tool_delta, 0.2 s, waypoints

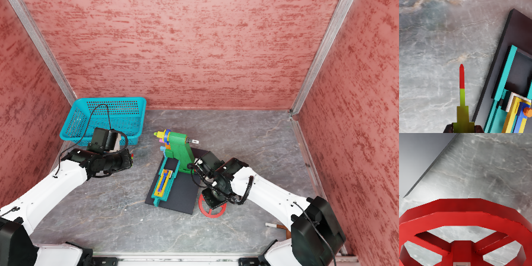R 60 780 320, -12 99 6, 86 8 51, 28. L -262 731 454, 21 83 51, 94 -32 13, 16. Camera 882, 1 78 63, 100 -1 0

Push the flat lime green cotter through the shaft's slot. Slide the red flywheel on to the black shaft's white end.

R533512477501528480494 L514530471489483476494
